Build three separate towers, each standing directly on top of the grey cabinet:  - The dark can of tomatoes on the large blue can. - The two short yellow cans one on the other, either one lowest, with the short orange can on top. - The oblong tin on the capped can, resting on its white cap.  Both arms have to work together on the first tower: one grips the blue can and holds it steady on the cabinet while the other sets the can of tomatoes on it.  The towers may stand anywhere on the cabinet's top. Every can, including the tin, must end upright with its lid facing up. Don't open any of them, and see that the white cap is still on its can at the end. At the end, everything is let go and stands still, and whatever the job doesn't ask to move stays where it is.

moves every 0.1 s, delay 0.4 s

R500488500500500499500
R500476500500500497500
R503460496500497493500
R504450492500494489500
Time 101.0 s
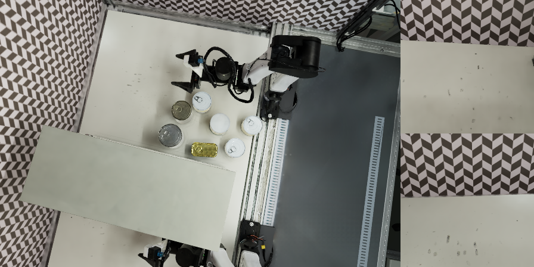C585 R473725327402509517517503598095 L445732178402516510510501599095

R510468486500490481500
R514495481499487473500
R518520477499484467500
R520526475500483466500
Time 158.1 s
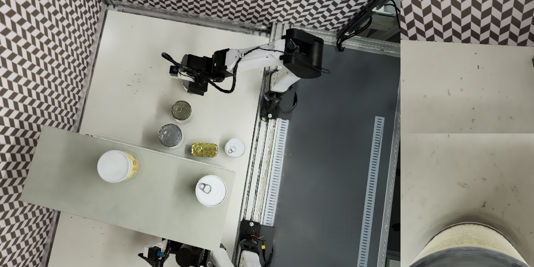C585 R487753323460592506513499599074 L445732178402516510510501599095

R501500500500500499520
R503501500
R503501500
R503501500
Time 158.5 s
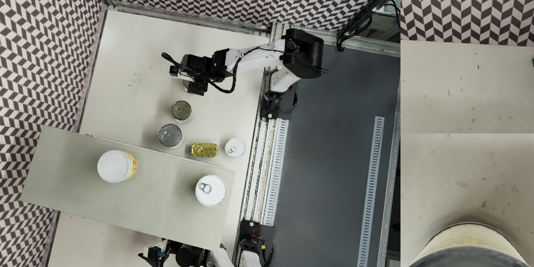C585 R487753323460591506513499599094 L445732178402516510510501599095

R502502500501500505500
R500502500502500513500
R499502500503500519500
R495497500504500525500
R486490501504500529500
R482487501504500531500
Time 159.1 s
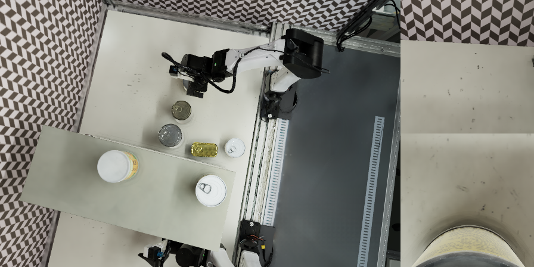C585 R488754323458590506514499599095 L445732178402516510510501599095

R481485502504500532500
R480483502505500533500
R480481502505500534500
R479479501505500534500
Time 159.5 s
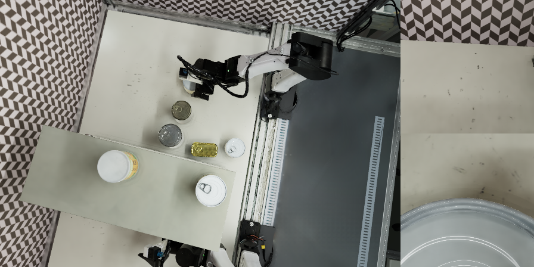C585 R490758323445583509514499599095 L445732178402516510510501599095

R481479501505500534500
R481475502505500535500
R484474501504499528500
R489474500503499521500
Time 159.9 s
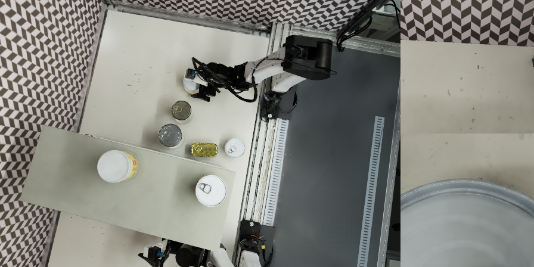C585 R489761323426566511514499599095 L445732178402516510510501599095

R492475499502499514500
R493479498501499511500
R496486498501499507500
R498489498501499506500
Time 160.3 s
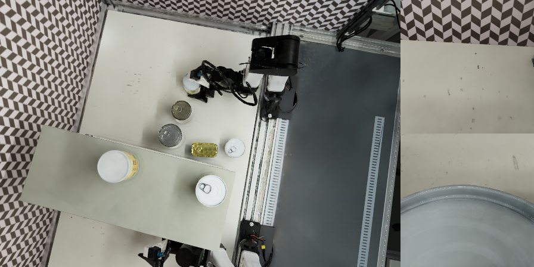C585 R486760324414549513515499599095 L445732178402516510510501599095

R499492499500499504500
R500495499
hold
hold
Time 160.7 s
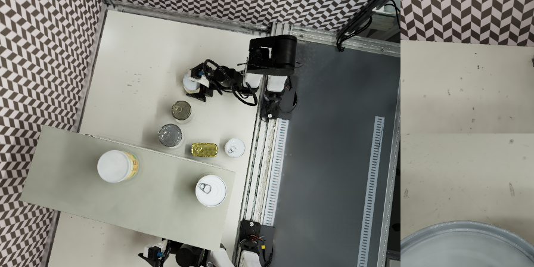C585 R484756324411543514515499599095 L445732178402516510510501599095

hold
hold
R500500499500500500460
R500501499500500500460
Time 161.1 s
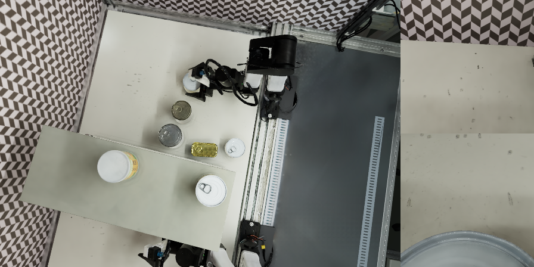C585 R484754324409540514515500599095 L445732178402516510510501599095

R500500500500500500460
R500500501500500500460
R500501501500501500460
R500501500500500500460
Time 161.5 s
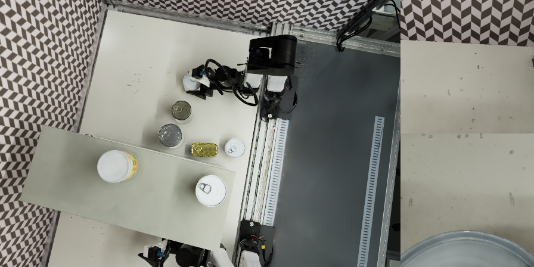C585 R484754324409540513514500599075 L445732178402516510510501599095

R500488500
R500476501
R501457496500499500490
R500442491501497501490
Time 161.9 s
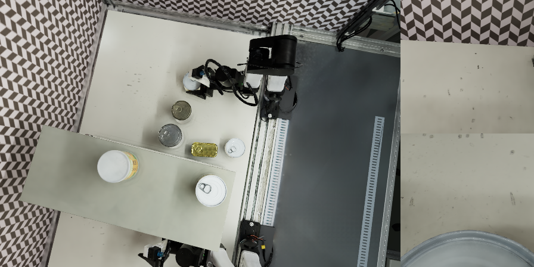C585 R484754324409540513514500599074 L445732178402516510510501599095

R501439481500493500490
R504442472500490497490
R508450464500487494490
R511452460500486492490
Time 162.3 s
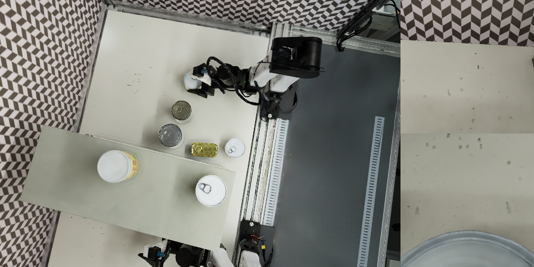C585 R485743323408538513514500599074 L445732178402516510510501599095

R512449458501485494490
R513443458501485497490
R513438459501485499490
R513434461501486501490
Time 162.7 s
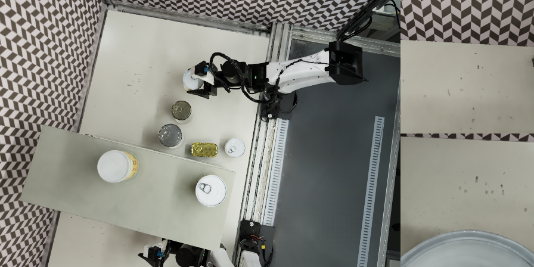C585 R486726315407536504504500600074 L445732178402516510510501599095

R513431461500486502490
R514429461500486503490
R514429462500486503490
R513430462500487503490
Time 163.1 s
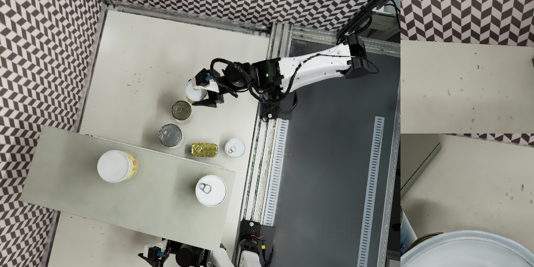C585 R490710299411542486484500599074 L445732178402516510510501599095

R513432463500487503490
R514432463500487503490
R514431464499487504490
R515429464499487504490
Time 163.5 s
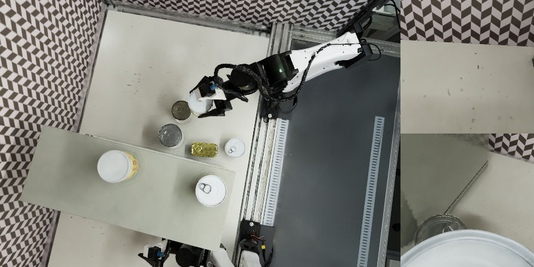C585 R493692285415542470467500594074 L445732178402516510510501599095

R515429464498487504490
R516429464498487504490
R516431465498487504490
R517433466498487504490
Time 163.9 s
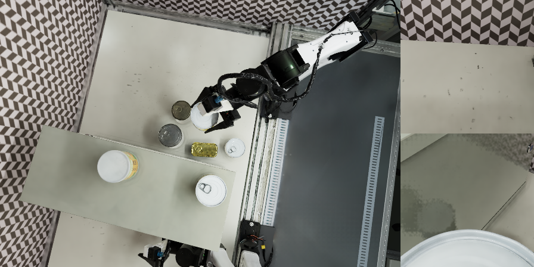C585 R496676272420543458454500589074 L445732178402516510510501599095

R516439470498488503490
R516445474498489503490
R514463486499493502490
R512478496499496502490
